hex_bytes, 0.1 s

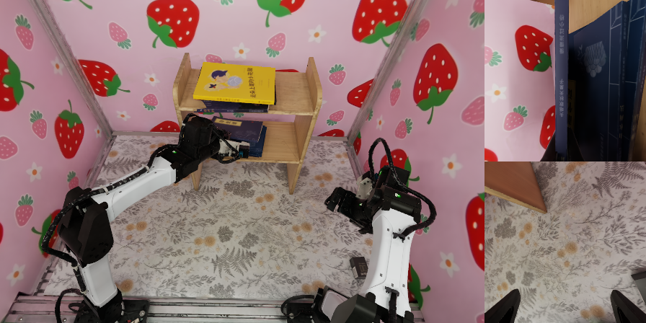R 301 657 358, -16 87 47, 86 36 -36, 95. L -39 588 596, 47 37 80, -9 93 -37, 7. Camera 872, 1 77 64, 100 -1 0

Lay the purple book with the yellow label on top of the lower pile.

80080080080080080000280182080A8057F2801FFF
